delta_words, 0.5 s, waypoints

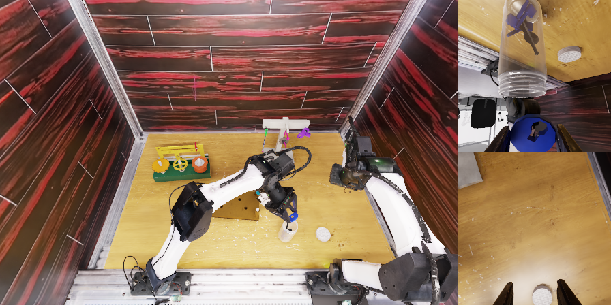R 393 671 417, 13 90 41, 95 1 -32, 40. L 210 722 305, 55 71 -43, 64 -3 77, 39. Camera 885, -1 77 63, 100 1 0

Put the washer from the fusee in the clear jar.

R right 0 open 1 L right 3 down 3 near 8 tipnear 2 tipleft 1 close 39
